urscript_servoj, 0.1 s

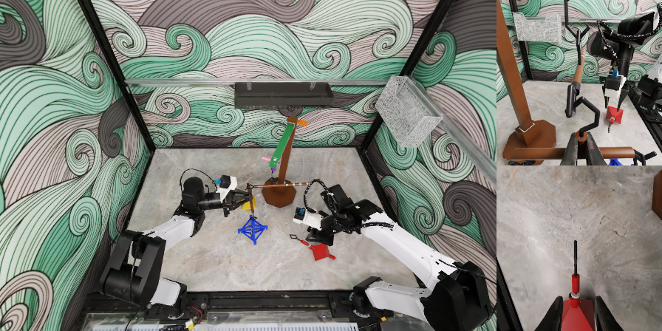R joints 25 70 49 -53 -20 -42, 200 -149 114, 11 42 -90, 94 -34 -4, 31. L joints -15 83 35 46 67 1, 281 65 234, 13 -99 -1, -99 -13 0, 10. Camera -135 75 876, 65 -1 -76, -1 -100 1
servoj([0.4318, 1.2198, 0.8634, -0.9266, -0.3497, -0.7314]) # right
rq_move(169) # right
servoj([-0.2644, 1.4433, 0.6105, 0.7969, 1.1692, 0.0246]) # left
rq_move(227) # left

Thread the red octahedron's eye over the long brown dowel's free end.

servoj([0.4139, 1.2628, 0.8964, -1.0205, -0.3338, -0.7828]) # right
rq_move(168) # right
rq_move(255) # left
